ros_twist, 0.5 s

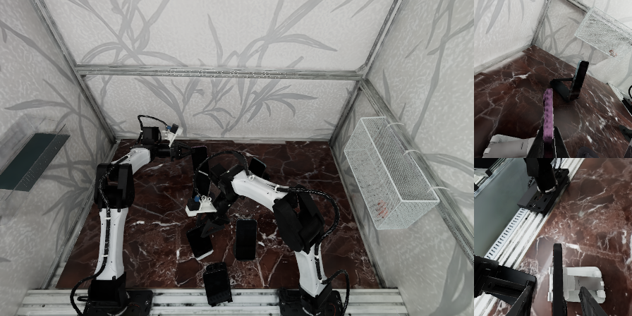R 199 53 136, -52 62 -59, 85 46 -26, 48. L 553 126 132, 11 -99 -12, -88 -16 46, 8. Camera -116 -47 886, 64 -2 -77, 0 -100 2

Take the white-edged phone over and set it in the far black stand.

right_twist: {linear: {x: 0.062, y: -0.074, z: 0.075}, angular: {x: 0.06, y: 0.00, z: -0.05}}
right_gripper: {position: 0.048}
left_twist: {linear: {x: 0.001, y: 0.000, z: 0.045}, angular: {x: -0.02, y: -0.04, z: -0.02}}
left_gripper: {position: 0.000}
